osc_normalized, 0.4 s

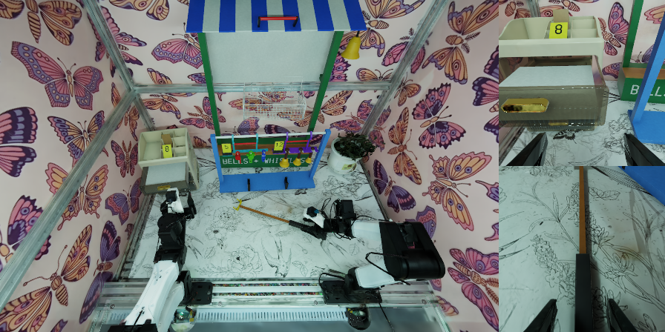R 251 -177 40, 29 76 -59, 93 -36 0, 42. L 304 333 203, 98 15 -12, 15 -99 -2, 66. Camera -115 62 903, 63 0 -78, -1 -100 -1

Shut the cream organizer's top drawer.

[0.000, 0.000, 0.000, 0.000, 0.000, 0.000, 0.06, 0.116, 0.437, 0.054, -0.004, 0.051, 0.154, -0.48]
